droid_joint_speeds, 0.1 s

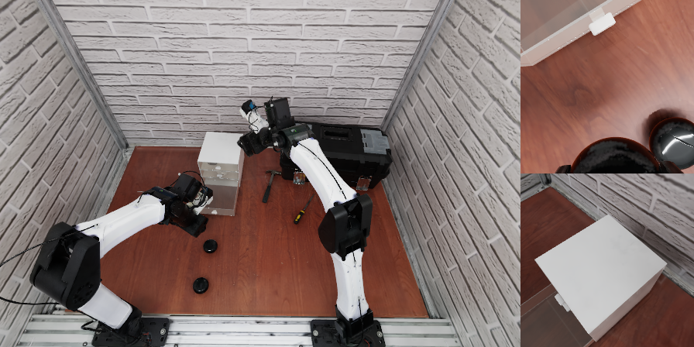R joints 25 122 127 -42 -17 -13, 518 -15 288, 57 58 -58, 71 -70 0, 71. L joints -25 91 61 -44 0 7, 303 160 84, 23 -12 -96, -53 -85 -2, 50. Camera -116 -48 884, 63 -1 -78, 1 -100 1

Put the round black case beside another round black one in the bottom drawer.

[0.17, -0.45, -0.68, 0.12, 0.23, 0.11, 0.18, 0.02, 0.46, 0.64, -0.18, 0.12, 0.51, 0.56]
